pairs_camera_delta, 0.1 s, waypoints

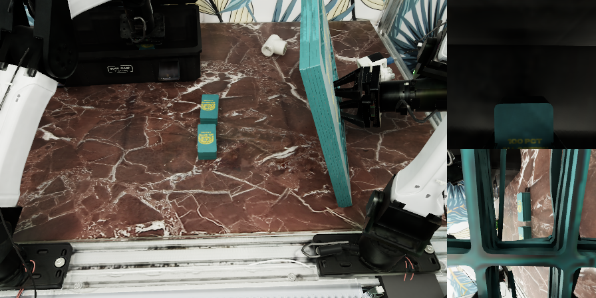R 209 -97 647, -88 -3 48, 37 60 71, 50. L -199 -273 870, -8 23 97, 99 -6 9, 38. Camera 563, 1 -62 -78

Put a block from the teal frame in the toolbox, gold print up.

R: position x=+1 y=+0 z=+1 rotation rx=+0.5 ry=+0.4 rz=-0.4 grip=-43 | L: position x=+4 y=+12 z=+19 rotation rx=-1.1 ry=+1.9 rz=+0.4 grip=-13
